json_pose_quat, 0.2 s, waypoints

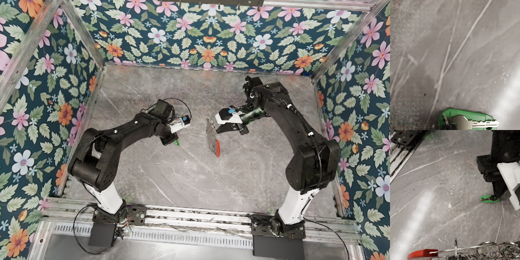R 307 -59 199, -31 75 -58, 93 38 -1, 1. L 341 134 27, 17 -31 -93, -87 -50 1, 3. Camera -2 16 884, 41 2 -91, 7 -100 0
{"right": {"position": [0.307, -0.059, 0.199], "rotation": [0.382, -0.498, -0.737, -0.251], "gripper": 0.001}, "left": {"position": [0.341, 0.134, 0.027], "rotation": [0.095, 0.852, -0.492, 0.153], "gripper": 0.003}}

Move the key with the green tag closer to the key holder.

{"right": {"rotation": [0.382, -0.499, -0.737, -0.251], "gripper": 0.000}, "left": {"rotation": [0.094, 0.852, -0.492, 0.154], "gripper": 0.015}}
